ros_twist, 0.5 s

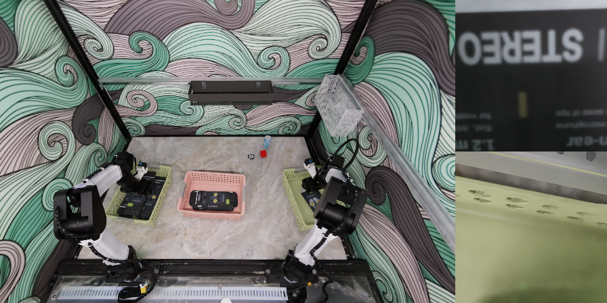R 371 -471 48, 43 4 -90, 31 -94 10, 75. L 322 350 60, 16 -3 -99, -13 -99 1, 81. Camera -133 -66 883, 65 1 -76, 0 -100 -1

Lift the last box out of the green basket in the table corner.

right_twist: {linear: {x: -0.007, y: -0.001, z: -0.041}, angular: {x: -0.01, y: 0.00, z: 0.00}}
right_gripper: {position: 0.076}
left_twist: {linear: {x: 0.000, y: 0.000, z: 0.000}, angular: {x: 0.00, y: 0.00, z: 0.00}}
left_gripper: {position: 0.080}
